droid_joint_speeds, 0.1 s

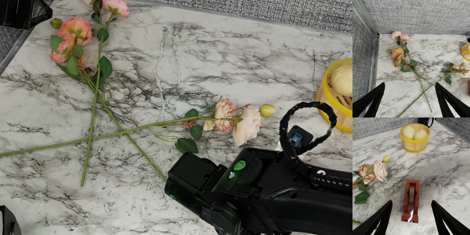R joints 68 98 64 -57 48 95, 222 -82 117, 69 -30 -66, -43 -90 -3, 76. L joints 27 86 80 -48 30 23, 374 401 254, 68 -22 -70, -15 -98 15, 93. Camera -116 -6 711, 58 15 -80, 26 -97 0

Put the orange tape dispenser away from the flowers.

[0.05, 0.16, 0.14, -0.12, -0.05, 0.21, 0.19, 0.00, 0.00, 0.00, 0.00, 0.00, 0.00, 0.00]
